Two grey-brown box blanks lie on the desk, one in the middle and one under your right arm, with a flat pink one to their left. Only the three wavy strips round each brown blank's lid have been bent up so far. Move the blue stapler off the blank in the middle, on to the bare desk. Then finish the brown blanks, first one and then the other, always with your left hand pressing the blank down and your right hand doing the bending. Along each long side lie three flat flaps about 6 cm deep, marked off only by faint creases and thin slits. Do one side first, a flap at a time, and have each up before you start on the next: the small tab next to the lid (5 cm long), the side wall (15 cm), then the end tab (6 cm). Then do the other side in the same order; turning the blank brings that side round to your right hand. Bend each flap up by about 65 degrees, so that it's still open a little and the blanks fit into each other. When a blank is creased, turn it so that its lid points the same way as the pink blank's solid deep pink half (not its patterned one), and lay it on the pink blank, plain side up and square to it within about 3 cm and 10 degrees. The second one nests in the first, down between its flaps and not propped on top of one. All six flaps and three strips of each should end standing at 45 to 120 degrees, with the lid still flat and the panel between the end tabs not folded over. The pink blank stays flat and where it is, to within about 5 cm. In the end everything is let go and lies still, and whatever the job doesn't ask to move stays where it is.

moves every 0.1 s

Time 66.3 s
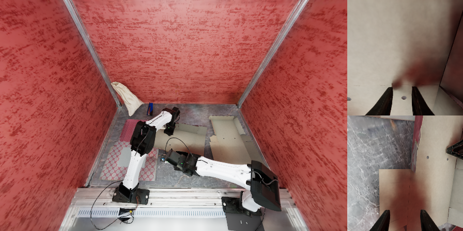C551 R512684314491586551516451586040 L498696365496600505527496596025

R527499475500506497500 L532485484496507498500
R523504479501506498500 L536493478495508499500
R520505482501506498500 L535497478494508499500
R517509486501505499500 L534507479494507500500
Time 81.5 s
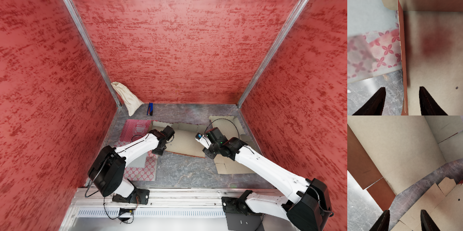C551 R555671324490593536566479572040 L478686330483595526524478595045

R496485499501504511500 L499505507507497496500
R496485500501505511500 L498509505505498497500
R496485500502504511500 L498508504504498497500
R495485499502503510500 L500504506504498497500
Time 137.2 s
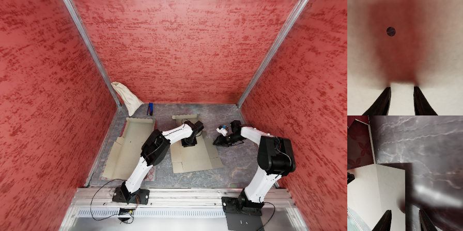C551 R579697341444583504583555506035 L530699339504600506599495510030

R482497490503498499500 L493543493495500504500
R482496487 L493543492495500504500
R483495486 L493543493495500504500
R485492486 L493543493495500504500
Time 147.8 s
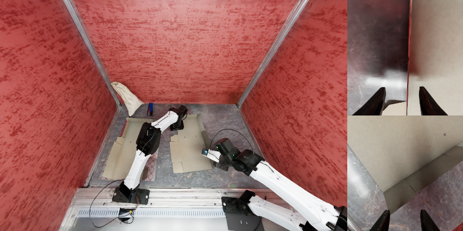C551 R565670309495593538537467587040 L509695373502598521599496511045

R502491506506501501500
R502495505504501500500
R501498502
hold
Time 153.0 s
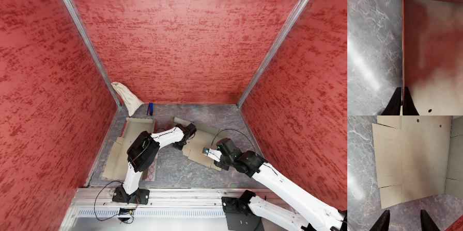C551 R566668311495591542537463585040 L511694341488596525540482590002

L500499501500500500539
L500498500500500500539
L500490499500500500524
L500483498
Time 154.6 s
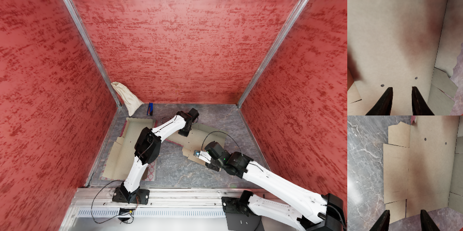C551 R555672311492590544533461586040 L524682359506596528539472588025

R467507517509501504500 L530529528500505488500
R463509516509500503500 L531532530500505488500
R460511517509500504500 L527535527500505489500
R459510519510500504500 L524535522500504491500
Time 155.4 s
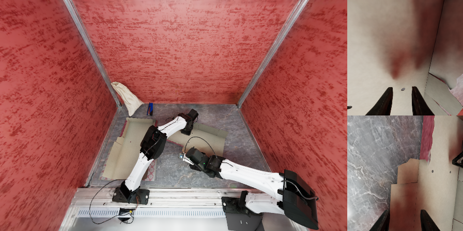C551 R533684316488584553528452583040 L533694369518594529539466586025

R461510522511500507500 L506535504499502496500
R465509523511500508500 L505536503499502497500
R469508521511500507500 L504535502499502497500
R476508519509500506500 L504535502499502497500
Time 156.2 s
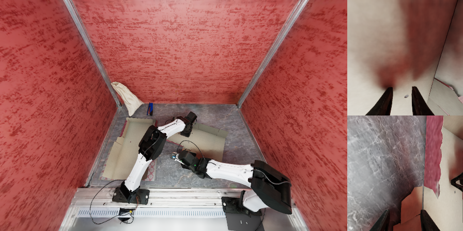C551 R521692321481578560531447579040 L533697368521592532537462585025

R497507509504500501500 L501552498496502500500
R499508509504500500500 L500555497496502500500
R500508509503500499500 L500556497495502500500
R500508509 L500557497495502501500
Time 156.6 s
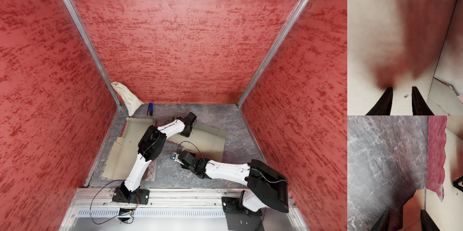C551 R521694322481577560531446579040 L533697368522592533537461584025

R501508510 L500558497494502501500
R501507509 L500558497494502501500
R501506508 L500557497494502501500
R501504508 L500558497494502501500
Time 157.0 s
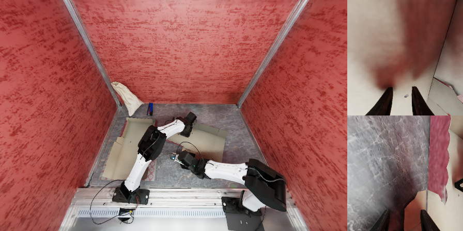C551 R521695322480577561530446578040 L533697368522592533537461584025

R501504508 L500558497494502501500
R502504507 L500558497494502501500
R502504507 L500558497494502501500
R502503506 L500557497494502502500
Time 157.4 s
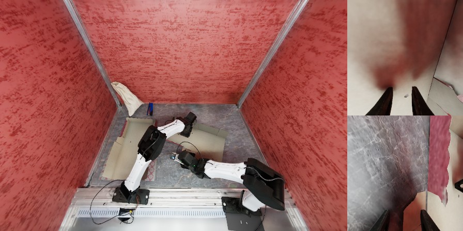C551 R521696323480577561530445578040 L533697368522592533537460584025

R501501504 L500558497494502502500
R501501502 L500557497494502501500
L500558497494502502500
L500558497494502502500
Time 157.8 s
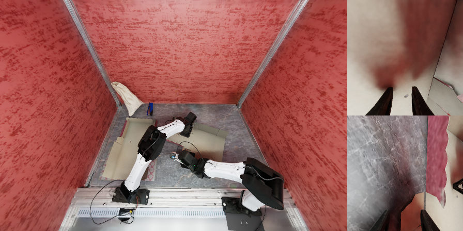C551 R521696324480576562530444577040 L533697368522592533537460584025

L500558497494502502500
L500557497494502502500
R502501501 L500558497494502502500
R503501502 L500558497494502502500
R506502505 L500558497494502502500
R508502507 L500558497494502502500
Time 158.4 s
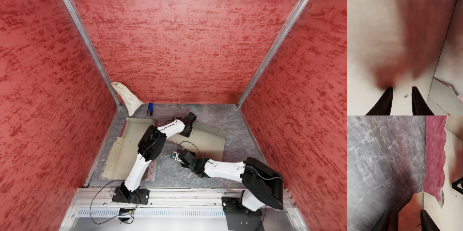C551 R521696325481575563531444577040 L533697368522592533537460584025

R510502510 L500558497494502502500
R511502511 L500557497494502502500
R510499510 L500558497494502502500
R508497509 L500557497494502502500
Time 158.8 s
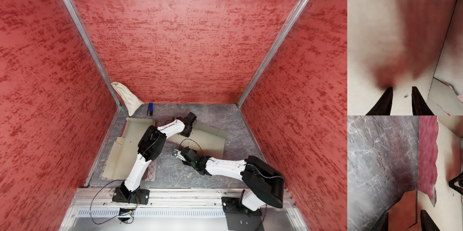C551 R524696328481575563531444577040 L533697368522592533537460584025

R509490511 L500558497494502502500
R511484515 L500558496494502502500
R513477519 L500558496494502502500
R515469524502504498500 L500558496494502502500
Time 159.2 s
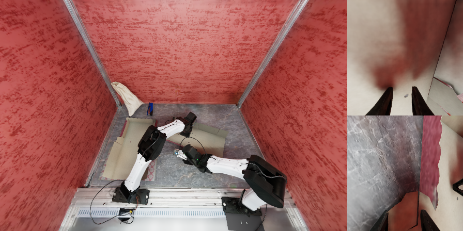C551 R524696329477579558528449581040 L533697369523591534537460584025

R517464528504505498500 L499558496494502502500
R516460530506505499500 L498558495493502502500
R513459526507505499500 L498558493492502503500
R508460516505503499500 L498558493492502503500
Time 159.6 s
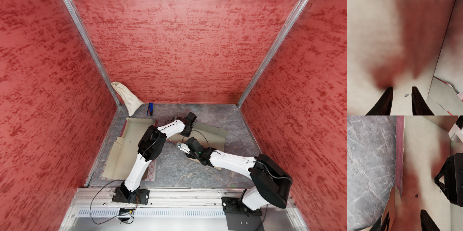C551 R530689337483578561532446578040 L533697369523591535536459584025

R501459495502501499500 L498558493492502503500
R500457482501501499500 L498558493492502503500
R506461470500502497500 L498555494492502503500
R512467462499504496500 L498552494492502503500
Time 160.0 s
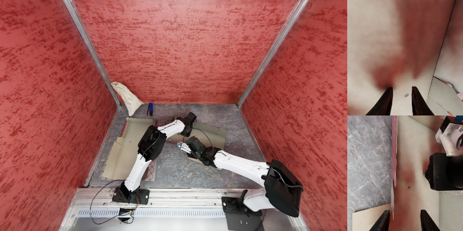C551 R531680332486577562530444577040 L533697369523591535536459584025

R514476467498505496500 L498551494492502503500
R521487466497506495500 L498540494492502503500
R527496464496507494500 L498529495492502503500
R528499464496507494500 L499523495492502503500
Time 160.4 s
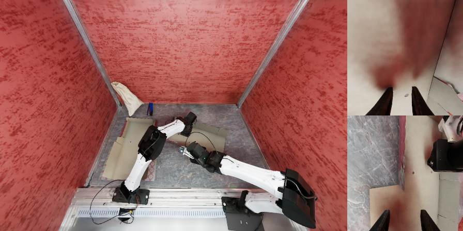C551 R536677324492579561530444577040 L533697369523591534537459584025

R529505464496507494500 L505510493493504502500
R529510466497508495500 L511497490494505501500
R526512469497507495500 L514491491495505500500
R522516475498507495500 L527491489498507499500
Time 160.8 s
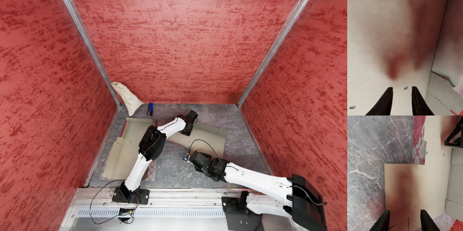C551 R545682313502582557529444578040 L534693368521593531538463584025

R517518482499507496500 L537496483498510498500
R514519485499506497500 L540502481498510498500
R510521490499505497500 L542515480498511498500
R506522496500505498500 L541525481498510498500
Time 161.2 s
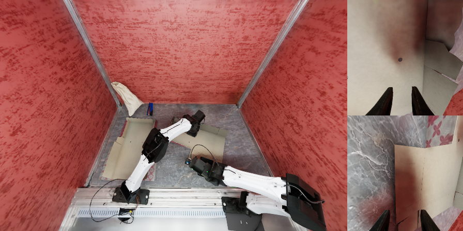C551 R550690309510583555529445578040 L545688362526592531545460580025

R502515499501503500500 L530526488498508499500
R500510501501502502500 L525529493498506498500
R499506503502502503500 L520528498499505497500
R500506503502501503500 L516532500500504497500
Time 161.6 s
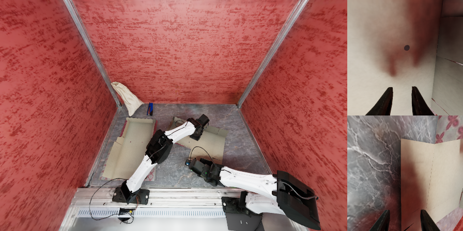C551 R551695309511583555530444577040 L550693358526592529549462578025

R501508502 L512537500500503497500
R501504502 L508543498499503498500
R499501502 L506543498499503498500
R499500502 L508536499500503497500
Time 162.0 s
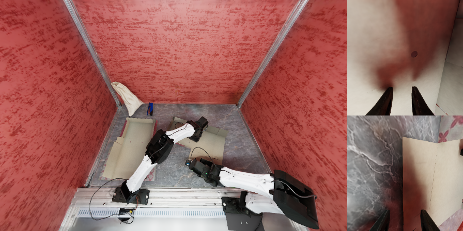C551 R551696309511582556531444577040 L550697358526592529549462578025

L507540498499503497500
L506545498498503498500
L505548497498503499500
L505550497497503500500
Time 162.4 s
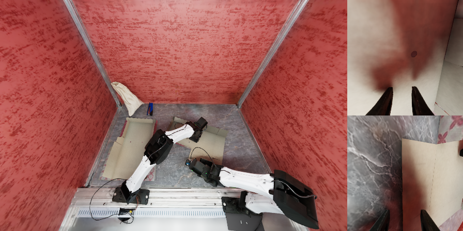C551 R551696309510582556531444577040 L550697358529591531548458577025

L505552496497503500500
L504555496497503501500
L503557495496503501500
L503559495496503501500
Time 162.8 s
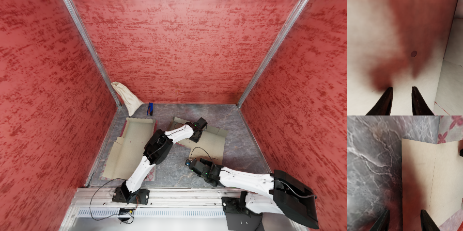C551 R551696309510582556531444577040 L550697358530590532547457577025

L503560495496503501500
L503560495496503502500
L503560495495503502500
L503560495495503502500
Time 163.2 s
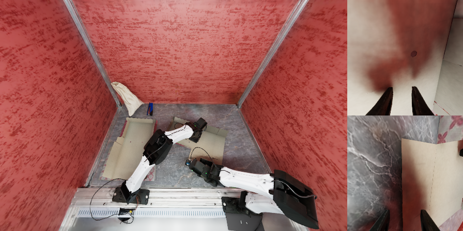C551 R551696309510582556531444577040 L550697358530590532547456577025

L503560495495503502500
L503560495495503502500
L503560495495503502500
L503560495495503502500
L503560495495503502500
L503560495495503502500
R503500500 L503560495495503502500
R504500501 L503560495495503502500
R508500503 L503560495495503502500
R510500504 L503560495495503502500
R513500505 L503560495495503502500
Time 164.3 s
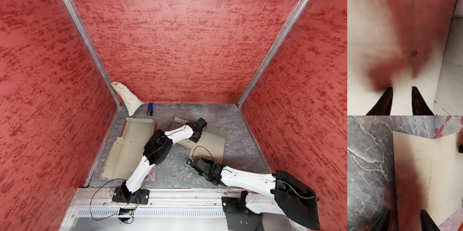C551 R553696311511582556532444576040 L550697358530590532547456577025

R515500506 L503560495495503502500
R515499507 L503560495495503502500
R515499507 L503560495495503502500
R512497507499497499500 L503560495495503502500
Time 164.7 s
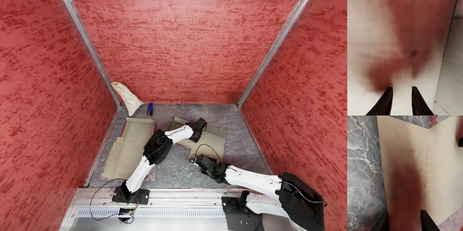C551 R557696313508583555533446577040 L550697358530590532547456577025

R516495509501498498500 L502560495495503502500
R517489511502500496500 L502560494495503502500
R516484512503500496500 L501561493494503503500
R513477515503500496500 L499561492493503504500
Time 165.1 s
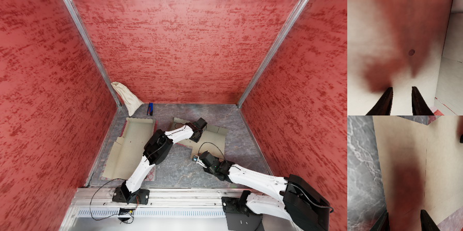C551 R561696315509585553532448579040 L551697359533588534546453576025

R510471517504500497500 L497561490493503505500
R508468522504500498500 L496561489492502506500
R506467525505500499500 L495561488492502506500
R504468525506500499500 L494561488492503507500
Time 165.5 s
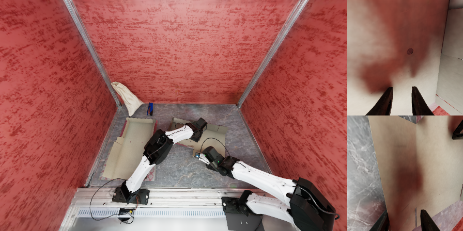C551 R565691318510586550531449581040 L552697360534587536545452575025

R502467525507500500500 L493562487491503507500
R498466517507500500500 L493561487491503507500
R493466506505499501500 L493561487491503507500
R492463493504499500500 L493561487491503507500
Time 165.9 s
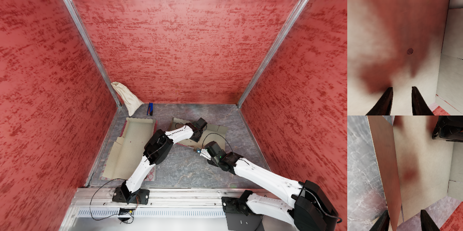C551 R566684322512584553531446578040 L552697360534587536545452575025

R493460484 L493561487491503507500
R498465473502500500540 L493561487491503507500
R507473466501502500540 L493561487491503507500
R515494466500503498524 L493561487491503507500
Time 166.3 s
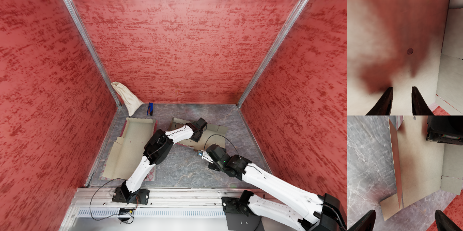C551 R566675314510583555530444577080 L552697360534587536545452575025

R520512468499504498505 L493561487491503507500
R517519476498504497500 L493561487491503507500
R511522485499503498500 L493561487491503507500
R503518495 L493561487491503507500
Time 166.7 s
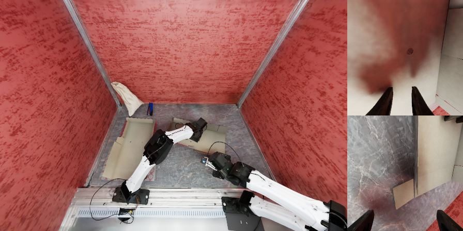C551 R572682306516584551529446579083 L552697360534587536545452575025

R501519499503502502500 L493561487491503507500
R496509502504501503500 L493561487491503507500
R493505507505501504500 L493561487491503507500
R493504509505501504500 L493561487491503507500
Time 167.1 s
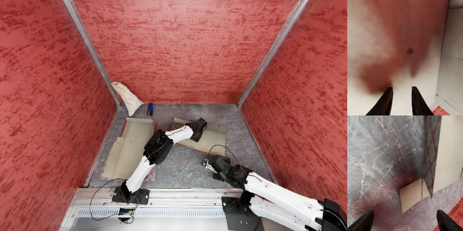C551 R574688305517584551530446579083 L552697360534587536545452575025

R495507508504501503500 L493561487491503507500
R495505506504500502500 L493561487491503507500
R495503507504500502500 L493561487491503507500
R495502508504500502500 L493561487491503507500
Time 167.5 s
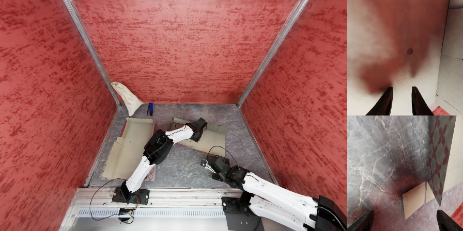C551 R574691306516584552530446578083 L552697360534587536545452575025

R497503508503500502500 L493561487491503507500
R497501507503499501500 L493561487491503507500
R496501506503499501500 L493561487491503507500
R495501505503498502500 L493561487491503507500
